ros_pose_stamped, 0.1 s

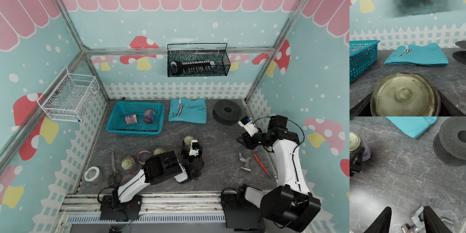R 266 -317 208, 51 36 -78, 57 -82 0, 41. L 303 -59 88, 100 9 -2, 9 -99 -7, 74. Camera -118 42 881, 62 -1 -79, -1 -100 1
right_pose: {position: {x: 0.2661, y: -0.3167, z: 0.2080}, orientation: {x: -0.901, y: -0.284, z: -0.313, w: 0.100}}
right_gripper: {position: 0.0407}
left_pose: {position: {x: 0.3034, y: -0.0593, z: 0.0875}, orientation: {x: -0.714, y: -0.006, z: -0.697, w: 0.056}}
left_gripper: {position: 0.0740}

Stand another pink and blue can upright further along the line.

right_pose: {position: {x: 0.2661, y: -0.3168, z: 0.2079}, orientation: {x: -0.901, y: -0.283, z: -0.312, w: 0.101}}
right_gripper: {position: 0.0416}
left_pose: {position: {x: 0.3034, y: -0.0584, z: 0.0865}, orientation: {x: -0.704, y: -0.032, z: -0.708, w: 0.036}}
left_gripper: {position: 0.0332}
